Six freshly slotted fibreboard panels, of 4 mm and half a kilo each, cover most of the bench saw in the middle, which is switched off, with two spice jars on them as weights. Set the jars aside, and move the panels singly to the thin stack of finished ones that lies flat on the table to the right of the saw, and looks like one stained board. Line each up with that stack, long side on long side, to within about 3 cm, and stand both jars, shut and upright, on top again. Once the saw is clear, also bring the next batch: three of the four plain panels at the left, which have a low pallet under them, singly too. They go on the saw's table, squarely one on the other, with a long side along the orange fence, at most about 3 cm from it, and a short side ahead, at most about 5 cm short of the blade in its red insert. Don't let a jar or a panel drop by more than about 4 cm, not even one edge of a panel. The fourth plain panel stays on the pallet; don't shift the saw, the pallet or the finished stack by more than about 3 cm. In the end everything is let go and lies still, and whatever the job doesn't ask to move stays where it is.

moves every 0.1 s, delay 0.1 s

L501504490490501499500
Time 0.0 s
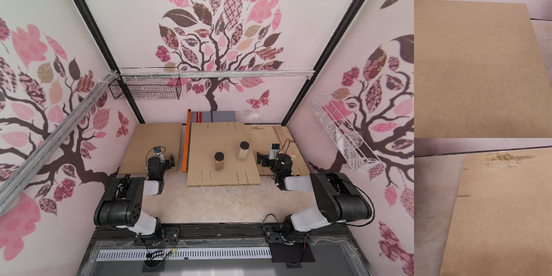C550 R586678369494538592600508504092 L430678365490535593599499511092

L503508479481501499500
L504492474478502499500
L505476476480502499500
L505465476480503499500
L505464472479504498500
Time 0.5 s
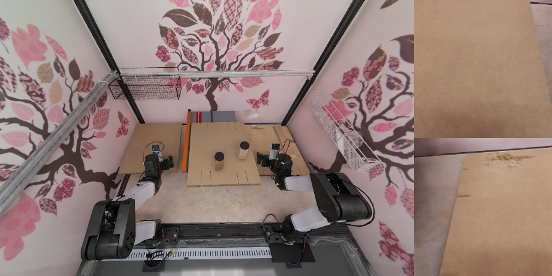C550 R586678369494538592600508504092 L430670359491548587599500511092

L506462468477504498500
L507459465476504498500
L511452463477506499500
L515448461478507499500
L525449460480511499500
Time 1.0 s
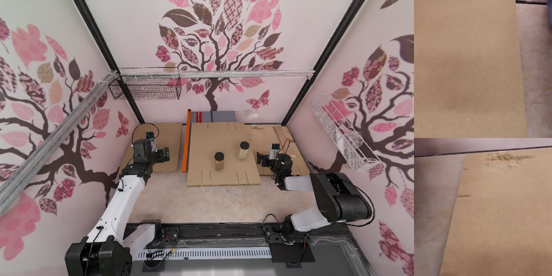C550 R586678369494538592600508504092 L432646353495561579600500507092

L533452460483513499500
L545463463486518500500
L551472466488520500500
L562481468492524501500
L570484470495526500500
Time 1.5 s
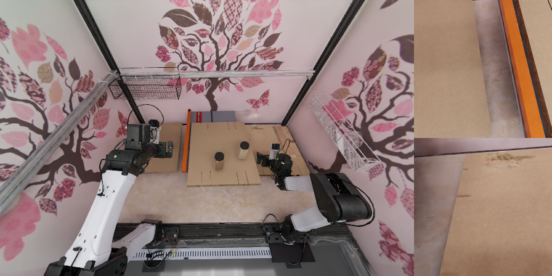C550 R586678369494538592600508504092 L448624343510569572599500486092

L577488470498529500500
L578488472500529500500
L579487473501529499500
L580485474502529498500
L578488480503526497500
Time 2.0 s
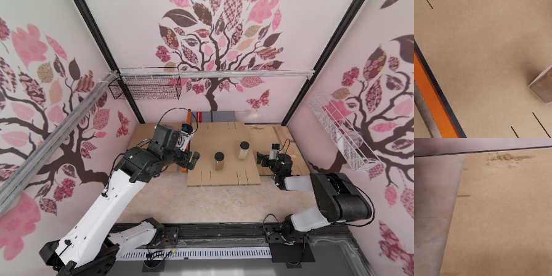C550 R586678369494538592600508504092 L485620330542571557581500441092

L576491485503524496500
L554503497502515497488
L534512506501507498488
L516507507501503498494
L508503505
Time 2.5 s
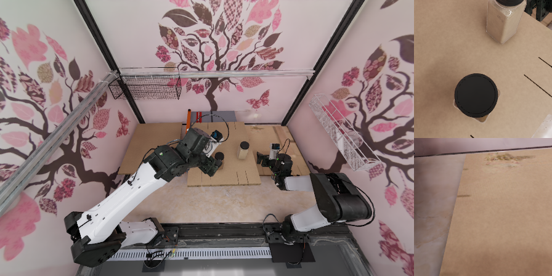C550 R586678369494538592600508504092 L504623327552571547568499426081

L506498504
L505497502
L504498502
L503499501
L503499501
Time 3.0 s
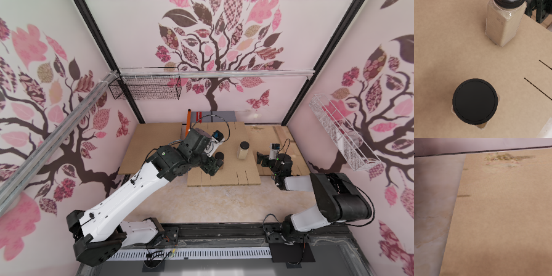C550 R586678369494538592600508504092 L506624327553571547567499426081

L502500501
hold
hold
hold
hold
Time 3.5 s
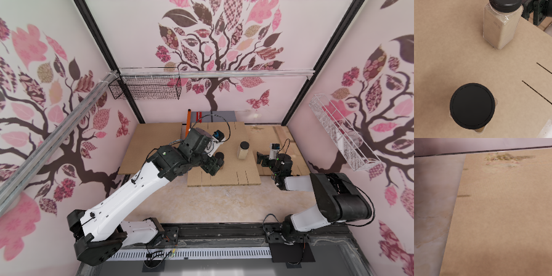C550 R586678369494538592600508504092 L506623328554570547566499425081

L501506506502499499500
L504512511504498497500
L504521514503497497500
L504521515504497497500
L508517517504497496500
L512515518504498496500
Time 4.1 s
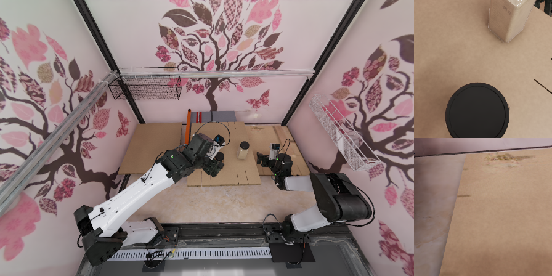C550 R586678369494538592600508504092 L507634331553571547567499426081

L514514518503498497500
L514517517501498499500
L508512511500498500460
L502507505500499501460
L499500502501499500469
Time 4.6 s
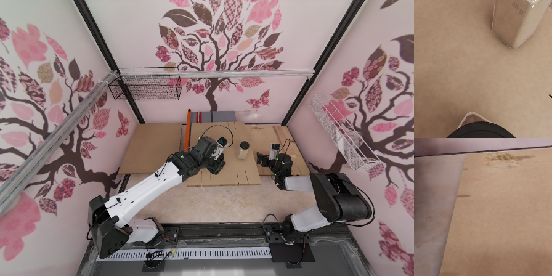C550 R586678369494538592600508504092 L512642335553570548568499426058

L498499501500499500476
L497502499499498501476
L495505497498499502476
L497489499499498501490
L498474501501498500490
L498475501
L499476502
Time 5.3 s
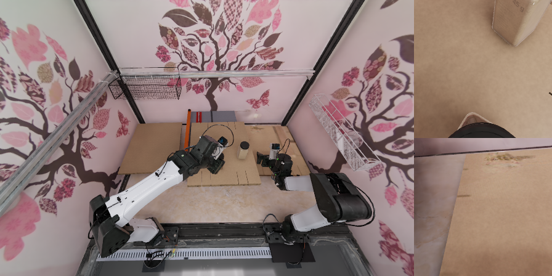C550 R586678369494538592600508504092 L511641335551572546568499426055

L500481502503499498490
L500483503502499498490
L502481504503499497490
L502480505504498496490
L502482504504499496490
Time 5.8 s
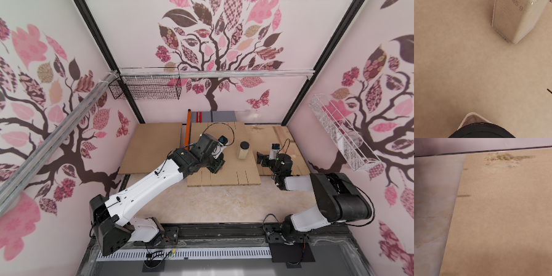C550 R586678369494538592600508504092 L511639335551573546568499426055

L501488503503499497490
L500491502502499498490
L500492502
L500493501
L500495501
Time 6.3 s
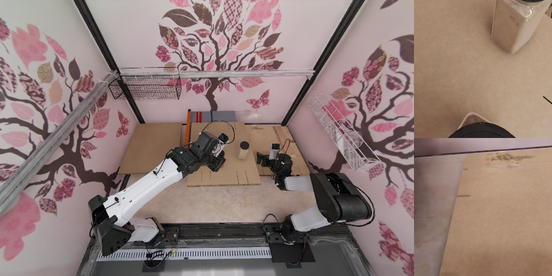C550 R586678369494538592600508504092 L512637335552571547568499426055

L499497500
L499498500
L500498500
hold
hold
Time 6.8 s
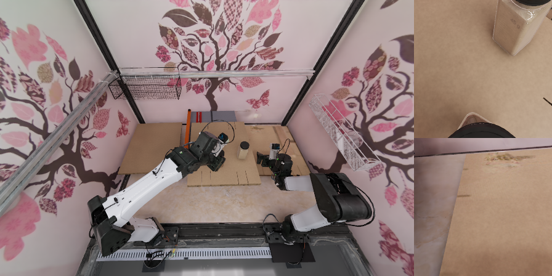C550 R586678369494538592600508504092 L512636336552571548568499427055

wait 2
L484501498500494500490
L468503496499487502490
L441505489498479503490
L421511484496473504490
L408518478494469506490
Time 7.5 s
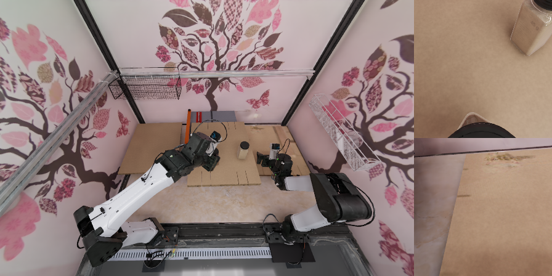C550 R586678369494538592600508504092 L502632335548567556577499436055

L404520475493468507490
L407521474492470507490
L410522474491472507490
L414522475491474506490
L420522477491476505490
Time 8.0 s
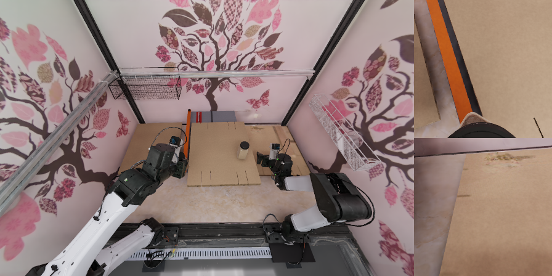C550 R586678369494538592600508504092 L465629327523566572596498472055

L430526481493480504490
L441529486494484503490
L455541489494489502490
L464547491495492502490
L477562495496496501490
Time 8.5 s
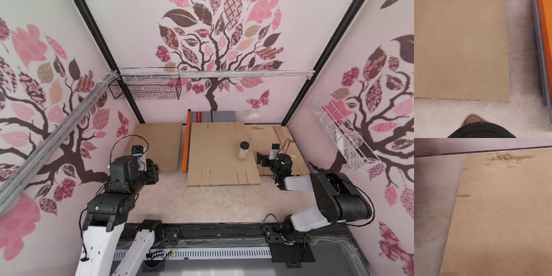C550 R586678369494538592600508504092 L434633320494563577600499509055

L485568497498498501490
L496573498499501500490
L500575499499502500490
L503573499499502500490
L503571498498502499490
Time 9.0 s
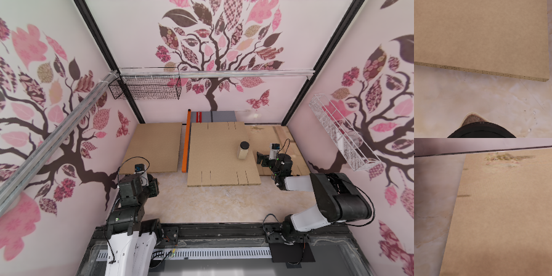C550 R586678369494538592600508504092 L428661315487566574598500517055

L503554498498502499490
L503538499498502499490
L503526500498502499490
L504524499497503499490
L504522495496503499490
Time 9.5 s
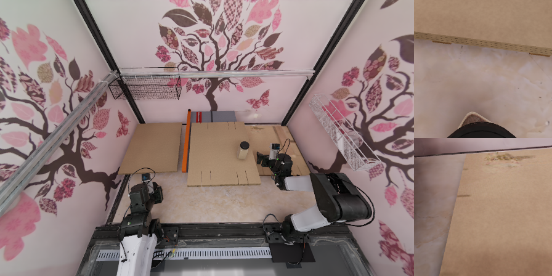C550 R586678369494538592600508504092 L428678314487567573598500518055

L505518493496503499490
L505515494496503499520
L505516494495503499520
L505519493493503499517
L505521492492503499500
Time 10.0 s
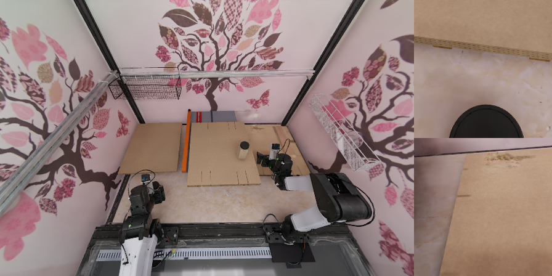C550 R586678369494538592600508504092 L428677315486563577598500518073

L505523491491503498500
L505522491491502498500
L505518492492502499500
L503512494494501499500
L501507496496500499500
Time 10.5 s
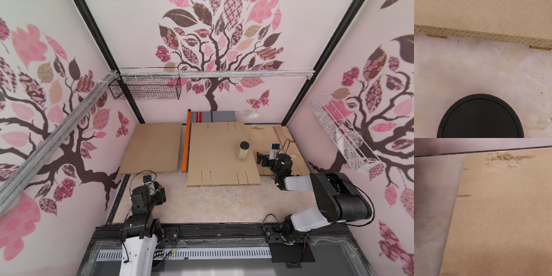C550 R586678369494538592600508504092 L429681313488567573599500516073

L500504497
L500502499
hold
hold
hold
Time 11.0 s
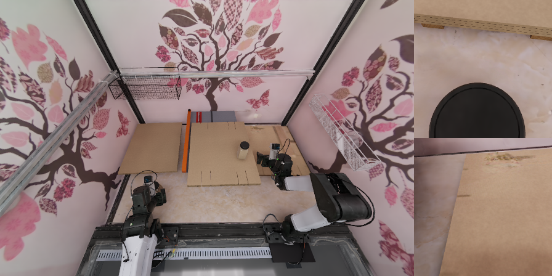C550 R586678369494538592600508504092 L429683313489569571599500516073

L502492490497500500500
L503484479493500499500
L503459479496500499500
L502436485
L501421500502501501500
L499419510
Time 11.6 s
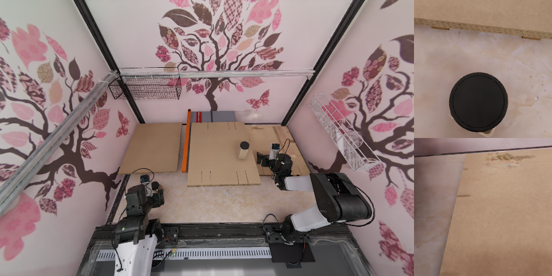C550 R586678369494538592600508504092 L430669308490571570599499516073

L498420517498500500500
L498419519499498500500
L506424519501500501500
L514430518502501501500
L529443519503505501500
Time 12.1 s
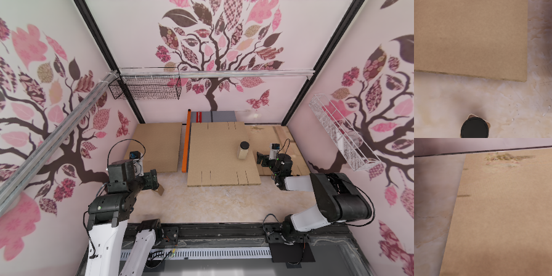C550 R586678369494538592600508504092 L432637317492571570599499512073

L538452520503507501500
L556464521504513500500
L567471522505516499500
L579479520505521498500
L584480520506524498500
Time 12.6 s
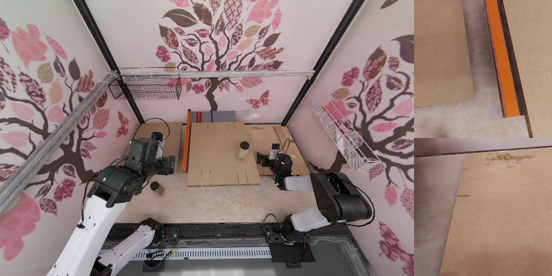C550 R586678369494538592600508504092 L457623326511571569599499484073

L587479521506525497500
L589478522506526497500
L590476519506527495500
L591478518506529495500
L591481516505529496500
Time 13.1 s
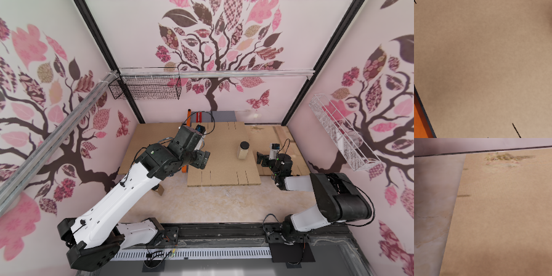C550 R586678369494538592600508504092 L493623333534574559587500450073

L591482516504530497500
L590483519505527495500
L587484522506524494500
L562498520504514496507
L540508517503507497507
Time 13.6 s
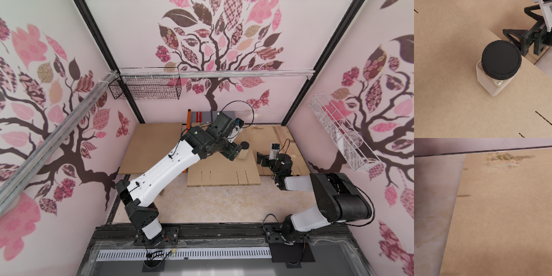C550 R586678369494538592600508504092 L531622343553572544564499423076

L517506509502502498500
L509496506503501497500
L506492504504501497500
L505494503503501497500
L505494503503501497500
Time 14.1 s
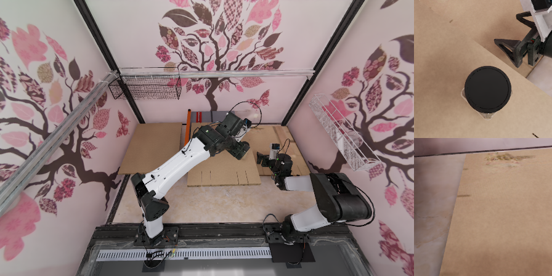C550 R586678369494538592600508504092 L534625344554573543563499423080

L504494502503501498500
L504493502502501498500
L503495501
L502495500
L502495500
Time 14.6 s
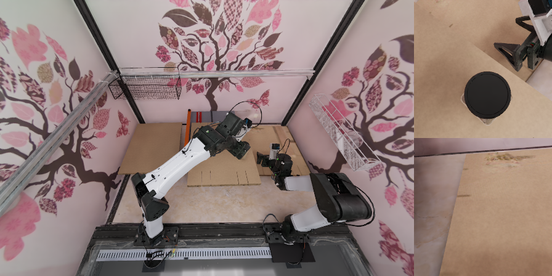C550 R586678369494538592600508504092 L534625345555571544563500422080

L501496500
L501496500
L501498500
hold
hold
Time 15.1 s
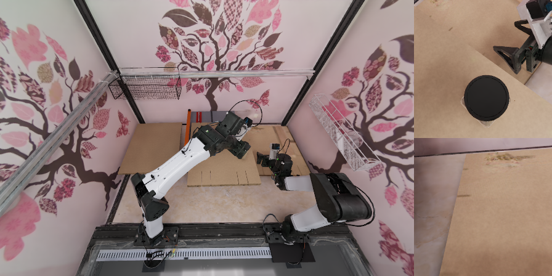C550 R586678369494538592600508504092 L535624345556570544563499422080

hold
hold
L506507504502500498500
L512513508503500496500
L514525510502500497500
L513531510
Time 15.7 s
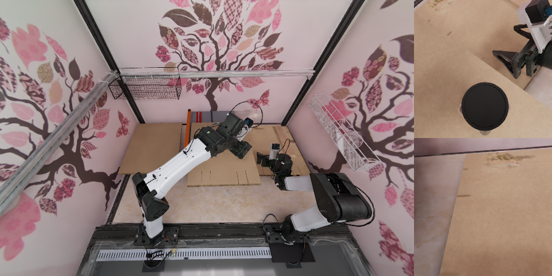C550 R586678369494538592600508504092 L537626346557569545562499422080

L515530512501500499500
L517531513
L517531514499499501500
L515533513
L508525508498499502460
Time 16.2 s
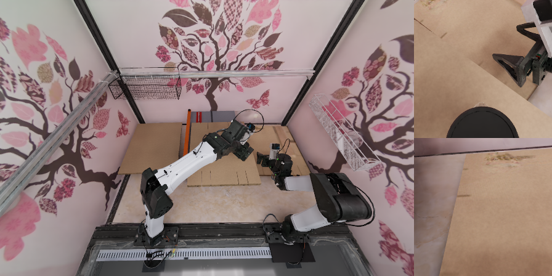C550 R586678369494538592600508504092 L543639351557569544562500421080

L503513504499499501460
L499504501500499501469
L498503501500499501475
L496506499498499502475
L494509497497499503475
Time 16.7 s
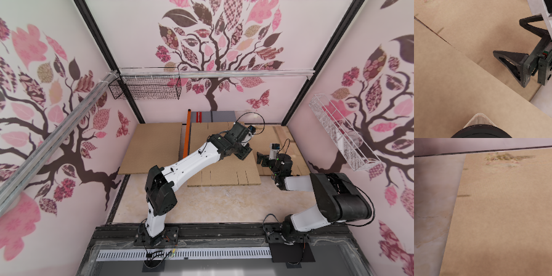C550 R586678369494538592600508504092 L544641351556570544562499421056

L496494499498499502490
L499478501500499500490
L499479501
L499482501
L497489500
L497492500
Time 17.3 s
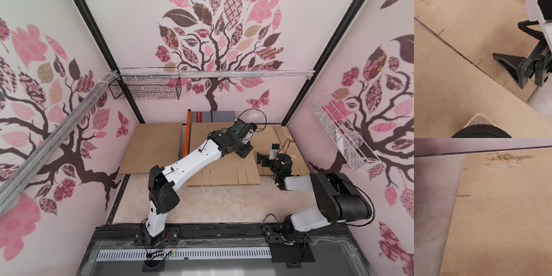C550 R586678369494538592600508504092 L544638352555571543562499421056

L499490501
L499489502
L500489502
L500490502
L499491502
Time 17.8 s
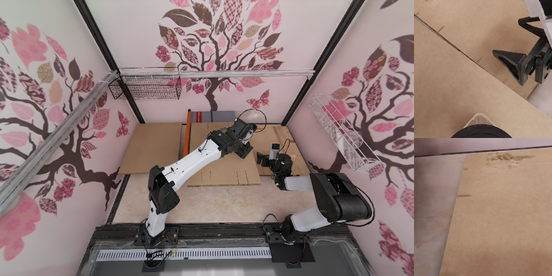C550 R586678369493538592600508504092 L544638351555572543562499421056

L499492502
L499493501
L500494501
L500494500
L500494500
L500494500
L500494500
L500495500
L500495500
L500496500
hold
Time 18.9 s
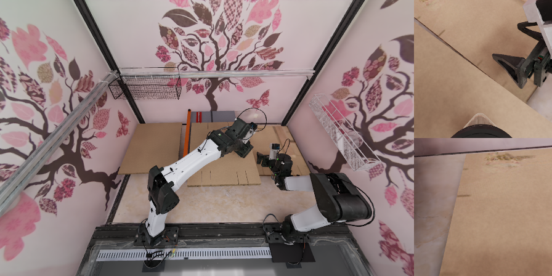C550 R586678369493538592600508504092 L544636351556571543562499421056

hold
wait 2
L488498499501496500490
L476496498501492498490
L450498488501487499490
L431502480499483501490
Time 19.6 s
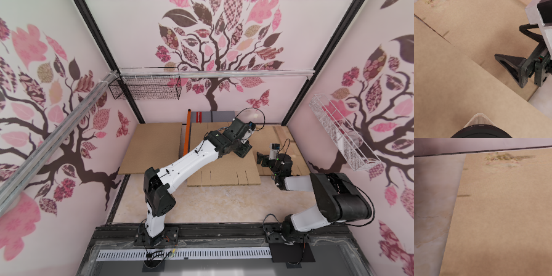C550 R586678369493538592600508504092 L540634350556569546565499424056

L415506476498481503490
L409509475498480504490
L408515473497480505490
L409520472495480506490
L411523470493482507490
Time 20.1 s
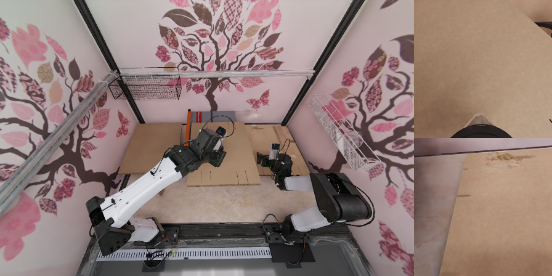C550 R586678369493538592600508504092 L507629338546567559580498439056

L411526468492483508490
L413528466491485509490
L416528464490487509490
L422527468492488507490
L429527472493490506490
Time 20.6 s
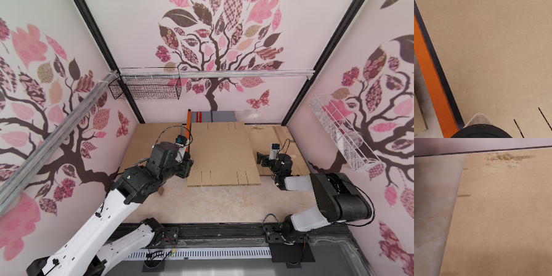C550 R586678369493538592600508504092 L471627326531565570592498461056

L448541480494493505490
L465553488495496504490
L485573493494500503490
L497581499495502501490
L504583500497503501490
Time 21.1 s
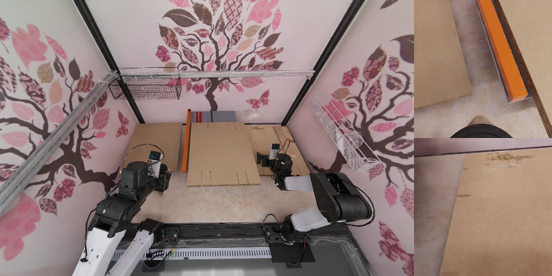C550 R586678369493538592600508504092 L450640318518563575597500477056

L505580500498504500490
L504576499498503501490
L504574498497503501490
L504557498497503501490
L503542498497503501490
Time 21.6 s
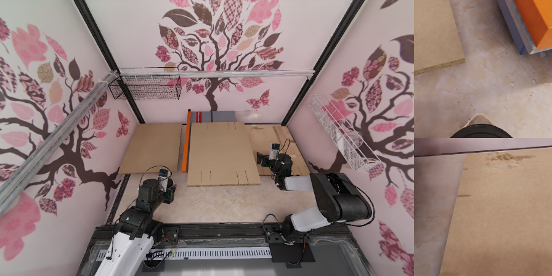C550 R586679369493538592600508504092 L450673315519566572597499475056

L502529498497502501490
L501527497496502501490
L500526494494502502490
L500523491494502502490
L501519492494502502520
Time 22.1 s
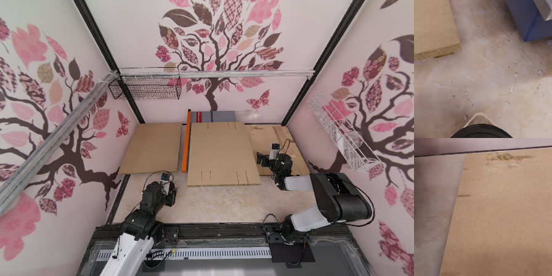C550 R586679369493538592600508504092 L450677315519565573597499475056

L500519492494502502520
L500522492492502502517
L499525491491502503500
L499527490490502503500
L499527489489502503500
